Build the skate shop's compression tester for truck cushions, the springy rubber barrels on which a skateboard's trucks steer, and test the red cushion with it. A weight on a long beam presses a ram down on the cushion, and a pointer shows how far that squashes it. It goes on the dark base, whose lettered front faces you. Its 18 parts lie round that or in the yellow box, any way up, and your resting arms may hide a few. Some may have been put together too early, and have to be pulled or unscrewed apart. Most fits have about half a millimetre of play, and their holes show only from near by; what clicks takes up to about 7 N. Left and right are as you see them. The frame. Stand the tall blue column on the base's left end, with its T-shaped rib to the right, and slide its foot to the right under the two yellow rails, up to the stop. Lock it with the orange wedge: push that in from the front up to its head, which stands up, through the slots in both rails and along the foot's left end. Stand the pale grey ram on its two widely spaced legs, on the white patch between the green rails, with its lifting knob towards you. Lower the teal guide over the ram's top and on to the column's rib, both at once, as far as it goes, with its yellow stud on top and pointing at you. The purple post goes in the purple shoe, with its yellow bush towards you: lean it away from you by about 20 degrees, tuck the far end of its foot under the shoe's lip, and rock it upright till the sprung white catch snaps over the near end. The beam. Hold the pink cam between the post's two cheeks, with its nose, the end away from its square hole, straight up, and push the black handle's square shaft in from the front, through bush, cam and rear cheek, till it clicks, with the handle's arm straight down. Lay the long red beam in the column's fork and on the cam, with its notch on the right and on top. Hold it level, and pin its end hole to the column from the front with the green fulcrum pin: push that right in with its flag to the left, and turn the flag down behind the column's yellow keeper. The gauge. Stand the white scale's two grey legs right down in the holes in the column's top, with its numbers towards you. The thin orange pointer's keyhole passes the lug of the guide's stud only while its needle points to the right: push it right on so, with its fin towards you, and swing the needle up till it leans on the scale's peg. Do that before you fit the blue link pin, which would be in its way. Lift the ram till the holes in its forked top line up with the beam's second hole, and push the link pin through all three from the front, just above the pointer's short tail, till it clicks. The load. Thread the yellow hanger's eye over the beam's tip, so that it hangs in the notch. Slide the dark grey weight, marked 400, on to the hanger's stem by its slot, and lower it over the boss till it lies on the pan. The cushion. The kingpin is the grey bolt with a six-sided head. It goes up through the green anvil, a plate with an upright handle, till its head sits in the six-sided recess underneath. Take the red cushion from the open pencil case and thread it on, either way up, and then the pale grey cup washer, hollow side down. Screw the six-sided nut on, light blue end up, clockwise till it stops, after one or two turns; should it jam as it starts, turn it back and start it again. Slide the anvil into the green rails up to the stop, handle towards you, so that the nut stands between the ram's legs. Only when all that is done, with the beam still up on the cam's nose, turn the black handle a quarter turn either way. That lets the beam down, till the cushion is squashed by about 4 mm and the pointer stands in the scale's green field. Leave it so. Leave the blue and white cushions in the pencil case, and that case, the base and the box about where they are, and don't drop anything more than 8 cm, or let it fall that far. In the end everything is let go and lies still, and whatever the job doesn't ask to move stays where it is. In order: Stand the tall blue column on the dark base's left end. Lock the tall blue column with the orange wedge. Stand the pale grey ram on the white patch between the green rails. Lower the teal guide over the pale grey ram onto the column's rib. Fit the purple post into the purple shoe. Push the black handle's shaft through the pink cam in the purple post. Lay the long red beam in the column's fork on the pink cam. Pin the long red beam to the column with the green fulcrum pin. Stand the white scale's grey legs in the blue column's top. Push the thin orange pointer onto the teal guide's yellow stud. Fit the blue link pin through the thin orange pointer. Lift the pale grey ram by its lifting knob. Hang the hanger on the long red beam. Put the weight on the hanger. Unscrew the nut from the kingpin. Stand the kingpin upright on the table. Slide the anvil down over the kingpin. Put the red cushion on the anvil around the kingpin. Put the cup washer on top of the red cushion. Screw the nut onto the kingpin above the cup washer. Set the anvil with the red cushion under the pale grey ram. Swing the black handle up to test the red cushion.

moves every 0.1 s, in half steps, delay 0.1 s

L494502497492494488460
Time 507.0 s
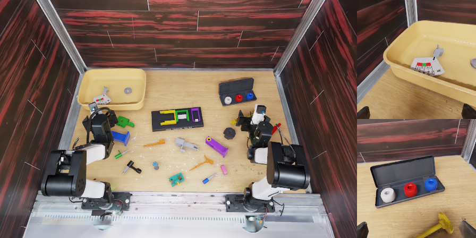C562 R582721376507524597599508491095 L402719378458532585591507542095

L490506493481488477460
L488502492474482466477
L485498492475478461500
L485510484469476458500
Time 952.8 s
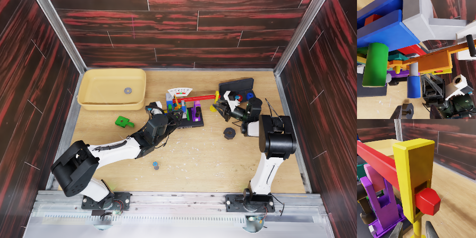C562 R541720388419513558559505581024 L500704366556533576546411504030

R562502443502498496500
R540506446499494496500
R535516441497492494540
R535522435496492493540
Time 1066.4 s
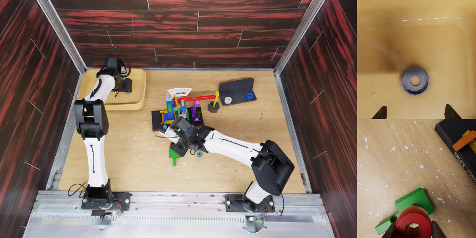C562 R491727338459587526553500585036 L427735425504590544600500492060

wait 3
R501502499501500504490
R501502499502500509490
R501500501502500509490
R495494507503500506490
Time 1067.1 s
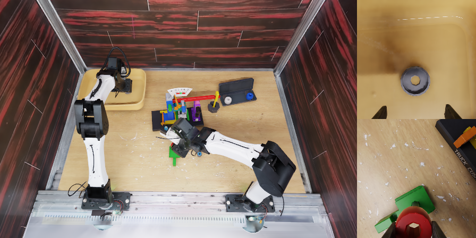C562 R492727337458587526553500585036 L426735425504590543600500492060

R491498508503500506490
R493506507
R494510505
R497516506
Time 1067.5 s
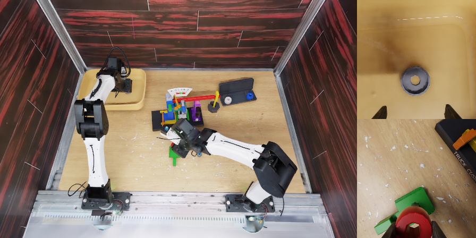C562 R492727337457586527553500585036 L426735425504590543600500492060

R496518504
R495520507
R494522505
R495526507
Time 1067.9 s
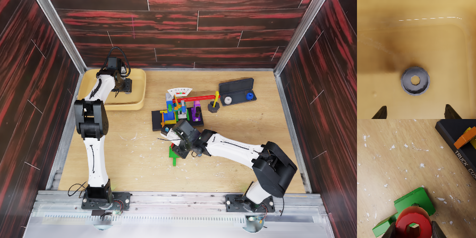C562 R492729337456585528553500585036 L426735425504590544600500492060

R496528504
R497532503
R496534504
R497534506
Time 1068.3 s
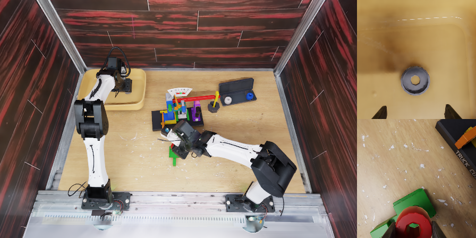C562 R492731337455585528553500585036 L426735425504590543600500492060

R497534506
R498534504
R500534503
R500538500
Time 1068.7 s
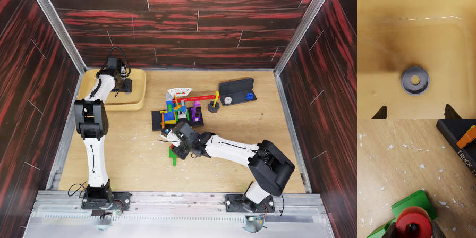C562 R491733338455584529553499585036 L426735425504590543600500492060

R499538501
R500536503
R500536503
R500536503
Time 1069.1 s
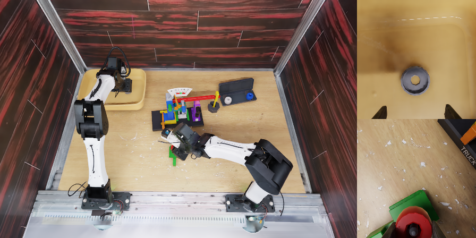C562 R491736338455585529553499585036 L426735425504590543600500492060

R499534501
R500538500
R501544499494500497490
R504548499493500495490
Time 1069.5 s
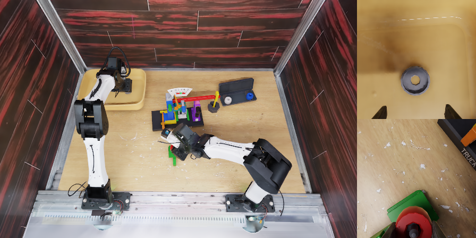C562 R491736338454583530553499585036 L426735425504590543600500492060

R507548496492500494490
R510548493490500493490
R513548491489500491490
R515548489488500490490
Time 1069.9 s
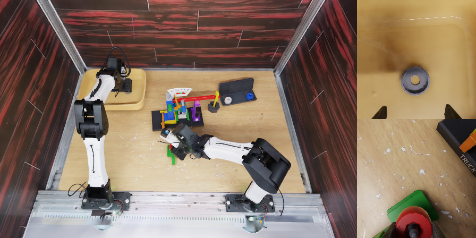C562 R489736339452582531553499585036 L426735425504590543600500492060

R515548489488500490490
R515548486488500490490
R515548486488500490490
R515548486488500490490
R512538489488500490490
R509530492488500490490
R506522495486500488490
R503510497488500490490
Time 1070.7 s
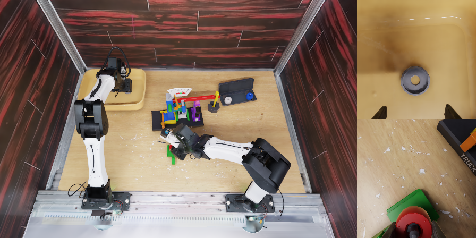C562 R490737339453583530553499585036 L426735425504590543600500492060

R494494503490500493490
R491486505493500495490
R493494504493500495490
R497502503494500497490
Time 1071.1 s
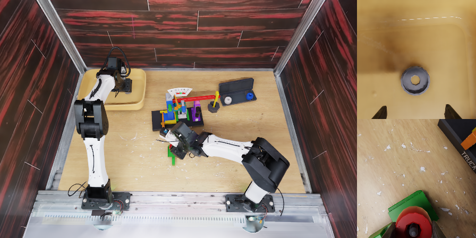C562 R490735339455585528553500585036 L426735425504590543600500492060

R497506503
R497506503
R496506504
R496506504
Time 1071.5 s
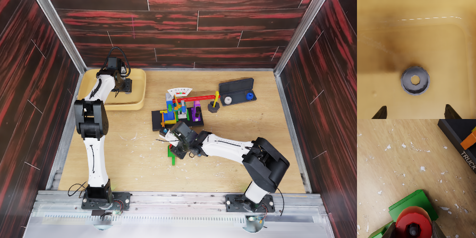C562 R490735339456585528553500585036 L426735425504590543600500492060

R496506504
R497506500
R497504500
hold
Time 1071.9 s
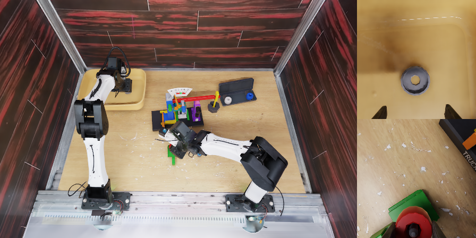C562 R489736339456586527553500585036 L426735425504590543600500492060

hold
hold
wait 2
R499502499500504500490
R500504500500510500490
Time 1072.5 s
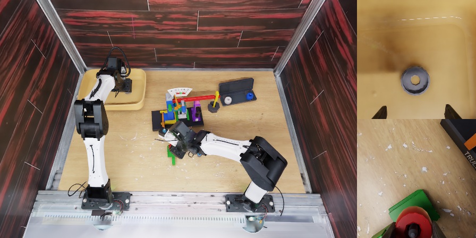C562 R489736339456586526552501585036 L426735425504590543600500492060

R501508501500514500490
R504510502501518499490
R504512502503518497490
R506516500503518497490
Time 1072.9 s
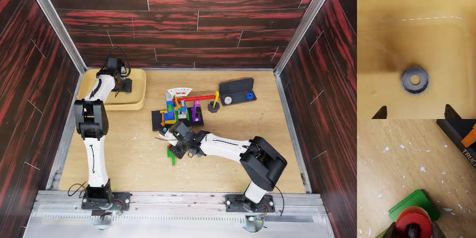C562 R489736339457586527557503582036 L426735425504590543600500492060

R507518502503518497490
R510520502503516497490
R511520500503512497490
R513520499502508496490
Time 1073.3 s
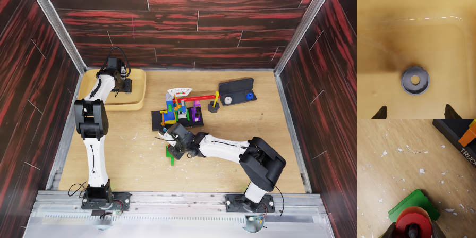C562 R488736339457585530562504579036 L426735425504590543600500492060

R514520498503506494490
R514518498502504493490
R514518498502504493490
R514518498502504493490
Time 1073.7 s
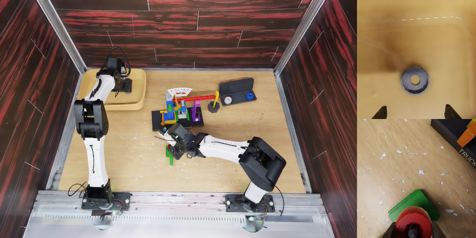C562 R488736339457585531563504577036 L426735425504590543600500492060

R514516498502504493490
R510510499502502496490
R506502500
hold
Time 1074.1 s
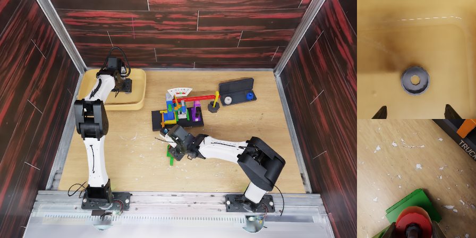C562 R489739339460586531564502576036 L426735425504590543600500492060

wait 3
R500502500
R499508499
R497512500
R497514500
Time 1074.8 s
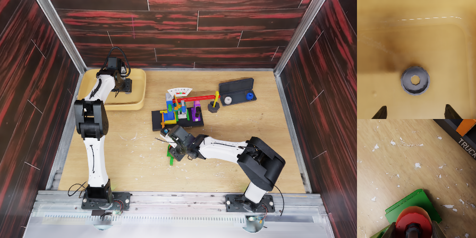C562 R490739339460586532565502576036 L426735425504590543600500492060

R497516500
R497516500
R497512500
R496506501
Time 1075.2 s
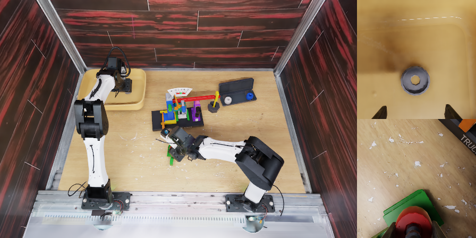C562 R490741339460586532565502576036 L426735425504590543600500492060

R494504500
R497502500
R496504498
R497504500
R497504500
hold
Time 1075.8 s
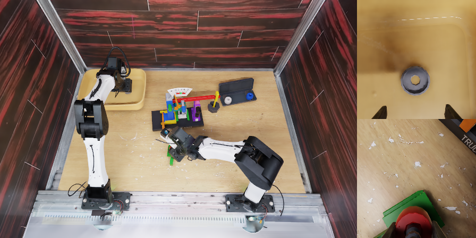C562 R490742339460586532565502576036 L426735425504590543600500492060

hold
hold
hold
R500502497
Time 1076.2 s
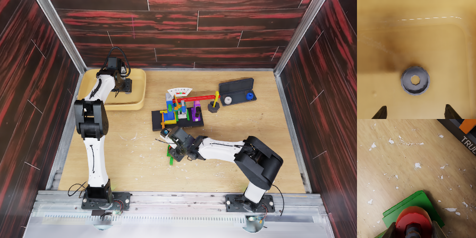C562 R489742339459585533565502576036 L426735425504590543600500492060

R500502497
R500502497
R500502497
R500500500
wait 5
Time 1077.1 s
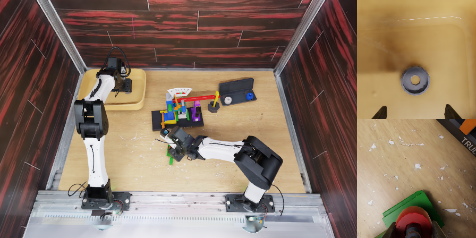C562 R489742339460585533565502576036 L426735425504590543600500492060

R500504500
R499510501
R499510501500500500516
R499510501500500500516
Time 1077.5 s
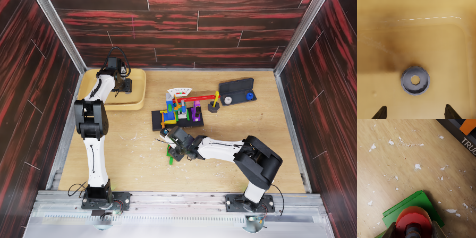C562 R489742339460586532565502576036 L426735425504590543600500492060

R500508500500500500514
R499496501
R497490503
R497490503
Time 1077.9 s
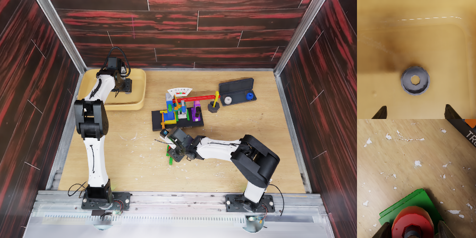C562 R489744339461587531565501576050 L426735425504590543600500492060

R497492503
R497492503
R499492501
R499492501
R500492500
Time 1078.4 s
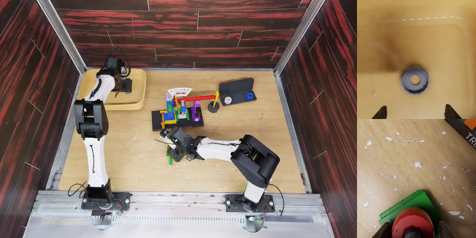C562 R489744339460586532565501576050 L426735425504590543600500492060

R500492500
R500492500
R499492501
R499494501
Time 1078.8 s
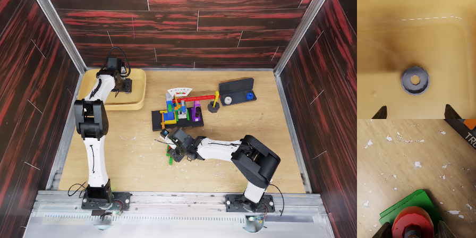C562 R489744339460586532565501576050 L426735425504590543600500492060

R499496501
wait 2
R509480495 L501518510
R514466492 L502532517499500501500
R519458488 L503542521
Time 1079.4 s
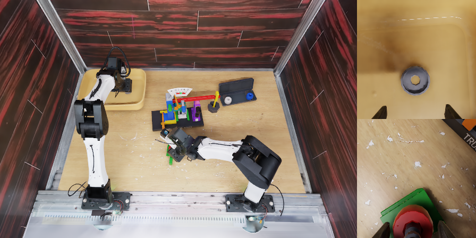C562 R489742339460586532565501576050 L426735425504590544600500492060

R517474492 L503542521
R519486491 L503548519
R519496491497500494500 L503544519
R519492491 L505540523
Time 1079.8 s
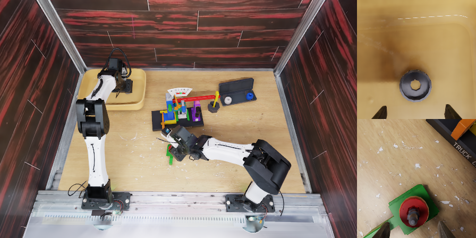C562 R491736338458585533565502576050 L427738426504590542600500491060

R516488494 L503536524
R516490494 L505536523
R516492494 L503536521
R516494494 L503538521
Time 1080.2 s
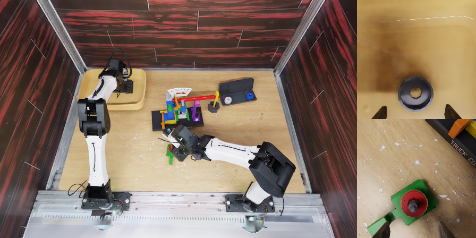C562 R492733337458585533564502576050 L427741428504590543600500491060

R513494496 L503536519
R509500498 L504530516
R507504499 L504526513
R506504500 L504522513
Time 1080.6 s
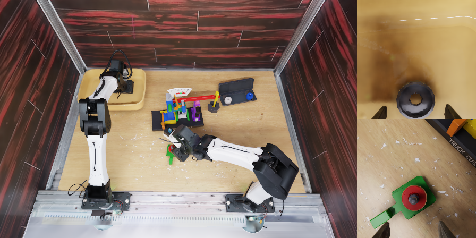C562 R493731336459585533564502576050 L427743428504590543600500491060

R504504502 L504522513
R504504502 L504522513
L502522509
L503516503
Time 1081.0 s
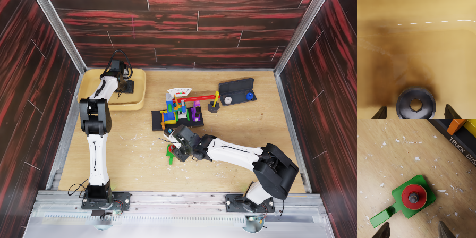C562 R494732335459585533564501577050 L427744430504590543600500491060

L501504501
L501496501
L500496503
L501496501
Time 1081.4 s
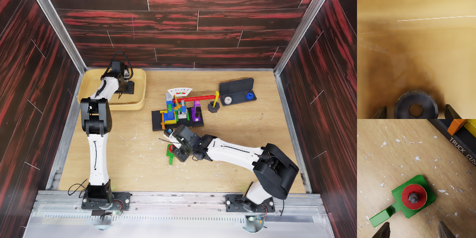C562 R494732335459585533564501577050 L427746430504590543600500491060

L500496500
hold
hold
L499500499497500500460
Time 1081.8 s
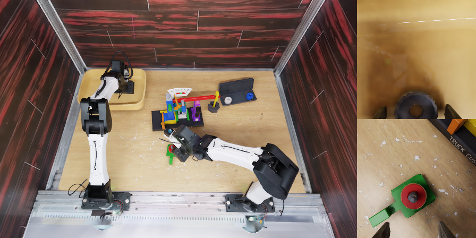C562 R494732335459585533564501577050 L427746430504590543600500491060

L499500499497500500460
L499500499497500500460
L500506494497500500460
L500510492494500500460
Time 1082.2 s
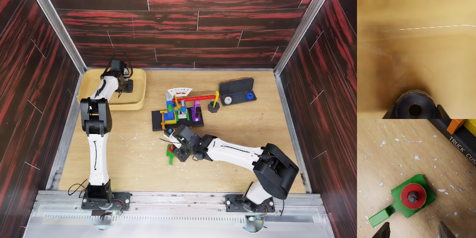C562 R494732336459585533564501577050 L427744431504590544600500491043

L500510494
L500508494
L500504497
hold
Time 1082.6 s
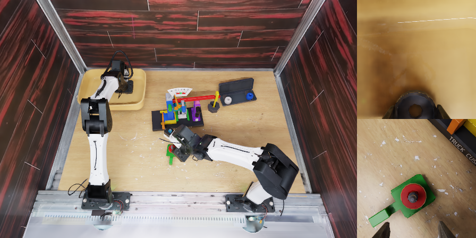C562 R494732336459585533564501577050 L427746430504591542600500491042

hold
R500472508501494516513 L500474500
R502444517503486530513 L500448500
R503418524505478544507 L501424501
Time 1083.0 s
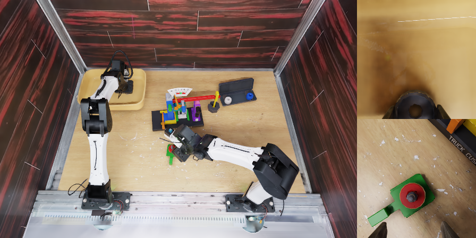C562 R495731336458585532564503577059 L427745430504591541600500491043

R493398522509472551500 L501414499
R488394516510466556500 L514414477499500490490
R488398511509462554500 L523416454494498481490
R491400508509460554500 L540410428491496467490
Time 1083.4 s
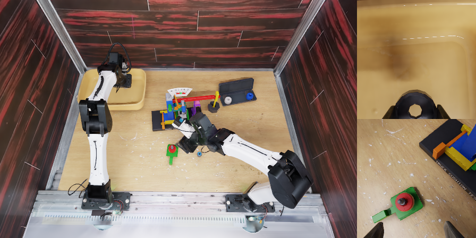C562 R499719342438572531557514581063 L427735431504591542600499492042

R490396507510460556500 L556388416496492455490
R486390505512460557500 L568378408499492446490
R483382505515460560500 L573378411501490442490
R480380505515460557500 L571396421502490443490
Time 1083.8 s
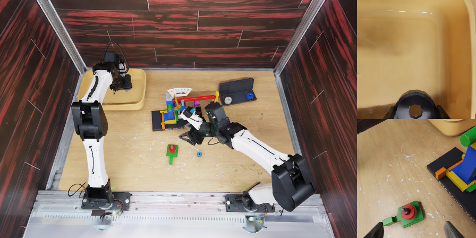C562 R501710346422558524545524586063 L432726419516592537599484495042

R477380505518462555500 L570412428501492448490
R476396503515466546500 L562428443502494455490
R474406505512468543500 L562430446503494453490
R476408509510470543500 L562426443505494452490
